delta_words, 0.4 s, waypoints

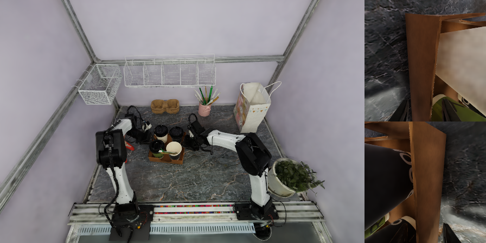R 3 821 469, -54 82 18, 82 56 -9, 40. L -205 818 499, 58 82 5, 82 -57 -10, 39. Camera 866, -1 77 63, 100 2 0

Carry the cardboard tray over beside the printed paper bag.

R right 1 close 29 L up 1 tipaway 0 close 28
